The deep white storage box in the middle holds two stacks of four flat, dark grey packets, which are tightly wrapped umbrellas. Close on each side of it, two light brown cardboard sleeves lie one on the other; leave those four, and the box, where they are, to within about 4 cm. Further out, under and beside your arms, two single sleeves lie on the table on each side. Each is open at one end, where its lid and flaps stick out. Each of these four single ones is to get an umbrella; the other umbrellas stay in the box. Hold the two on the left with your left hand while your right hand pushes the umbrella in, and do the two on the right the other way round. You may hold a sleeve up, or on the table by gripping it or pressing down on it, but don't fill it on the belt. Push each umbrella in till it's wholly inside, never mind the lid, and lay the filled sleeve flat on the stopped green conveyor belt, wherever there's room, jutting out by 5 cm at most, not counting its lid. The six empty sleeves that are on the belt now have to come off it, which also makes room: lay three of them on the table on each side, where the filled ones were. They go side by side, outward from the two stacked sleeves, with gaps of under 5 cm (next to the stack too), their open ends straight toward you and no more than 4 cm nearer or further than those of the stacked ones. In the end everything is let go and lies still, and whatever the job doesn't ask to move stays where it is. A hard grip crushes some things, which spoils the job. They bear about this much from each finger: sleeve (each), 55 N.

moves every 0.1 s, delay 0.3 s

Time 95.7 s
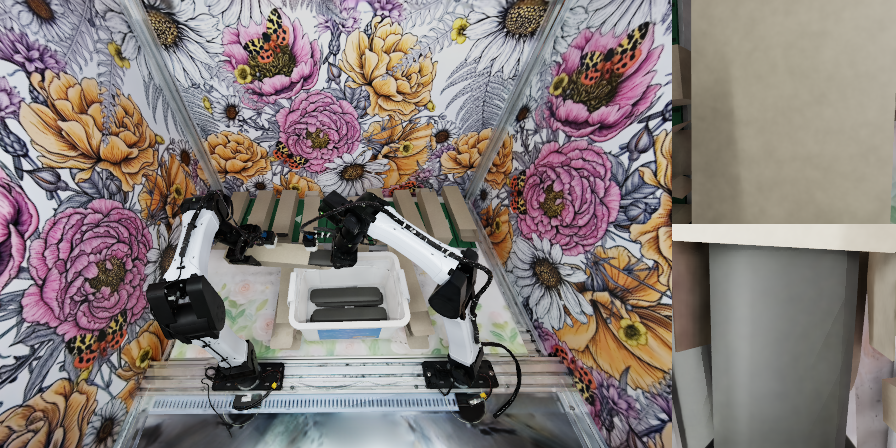C548 R497665360473596510507491599047 L441666368545589513489519402069

R483510506498502501490 L498500498
R490510505498502500527 L498500498
R493510504498502500527 L498500497
R494511503497502500519 L498500497
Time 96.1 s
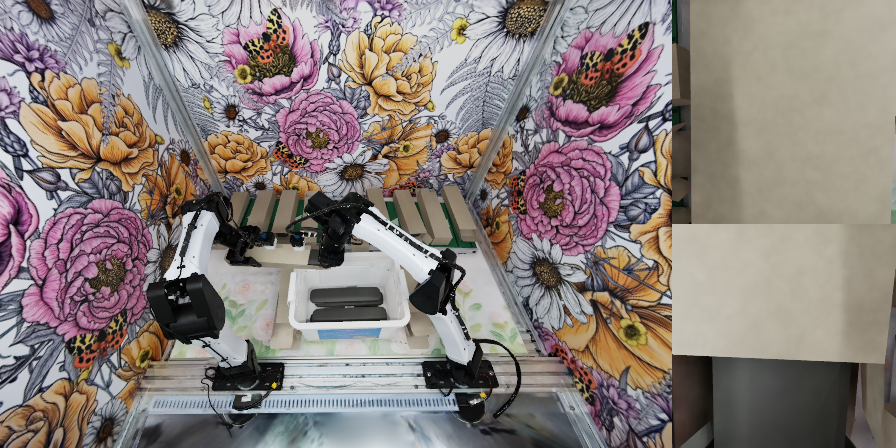C548 R490666362472595510506491599047 L441667368545588513490520402069

R496516502496502498500 L499500497
R488503510500500514500 L499500497
R480490519504497531500 L500500497
R492478516507495542500 L503502497499500495500
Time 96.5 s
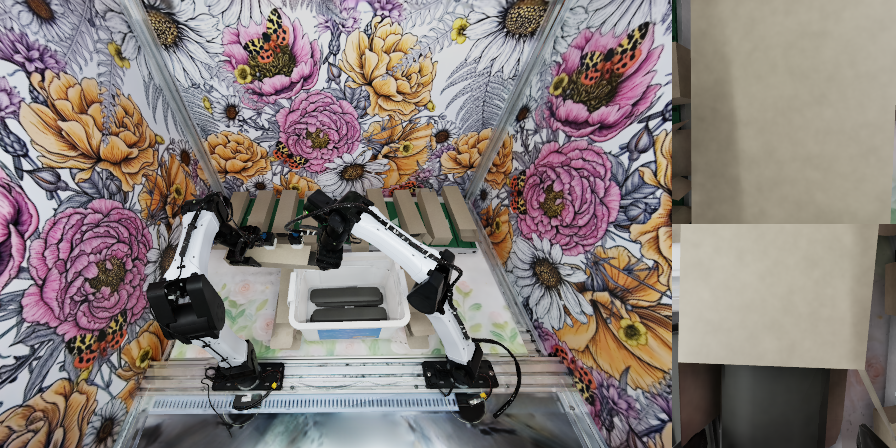C548 R490664362470595511506490599072 L441667368545588513490520402069

R504457516511495551500 L505504498499500492500
R514448509513493554500 L504506499500500489500
R517449503513491553500 L504506501500501488500
R519463497511490548500 L504506503501501488500
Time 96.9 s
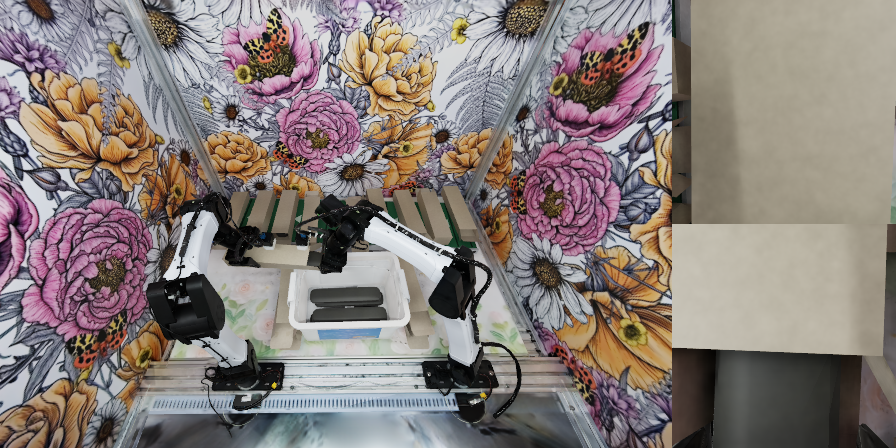C548 R491668362453588508508495600072 L440668367545588513490519402069

R522474494508490544500 L504506504501501488500
R520493491503494532492 L503506504501501491500
R519505489498497522492 L502504504501501494500
R509502492498498513484 L503502504501502496500
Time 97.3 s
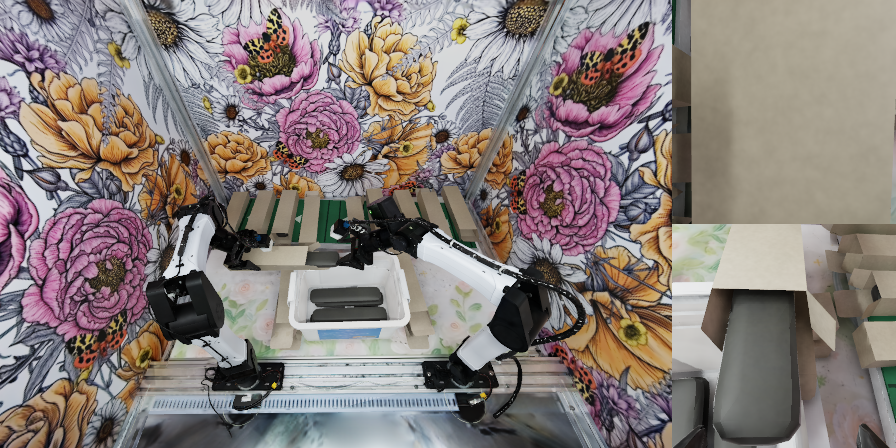C548 R504658362415552513510490599072 L440670366554584512494518402069

R502499496499498508484 L503501503501501497500
R499495499501498505484 L503501503500501497500
R500498499500499504484 L503501503
R501501499499500502484 L503501503
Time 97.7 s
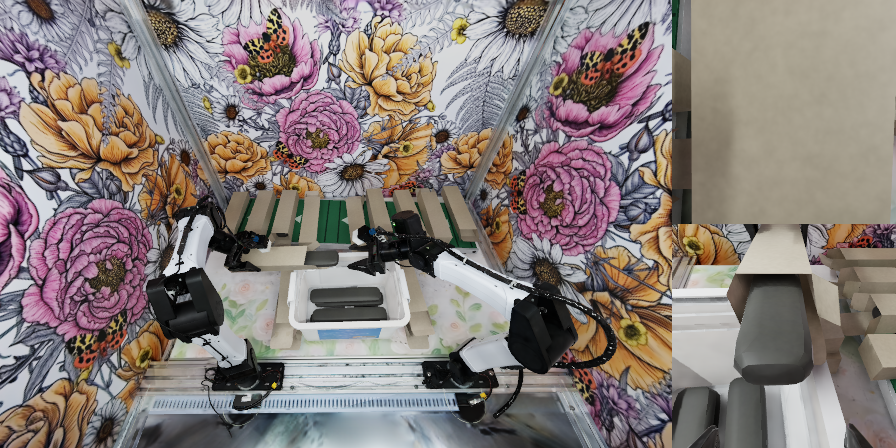C548 R508660360408538511509494599052 L440671366556582512493518402069

R501502499499500501484 L502500503
R502503500499500501484 L501500502
R502503500499500500484
R502502500499500500486
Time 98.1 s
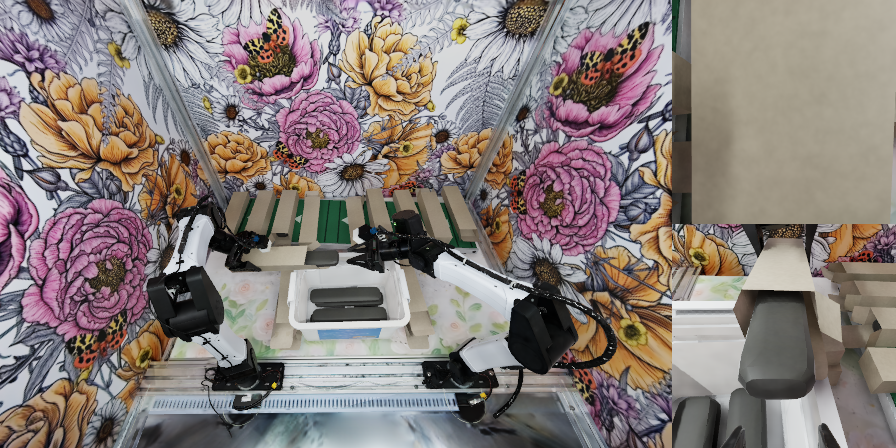C548 R508659360407535510508493599029 L440672367557581511493518402069

R500501500500500500489
R500501500500500500492
R500501500500500500495
hold
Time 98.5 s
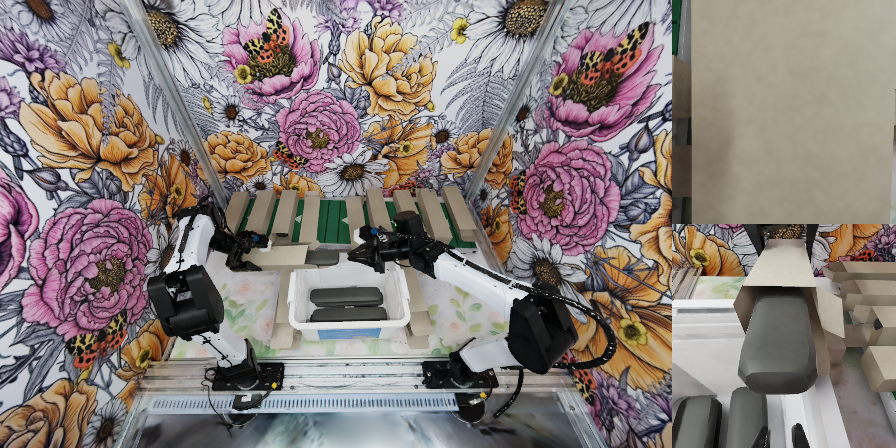C548 R508659360407535510508494599008 L441672367558581511493518402069

hold
R496500501500501499500
R492499502500502498500
R487499503500503498500
R484498505500503498500
R480498506501503498500
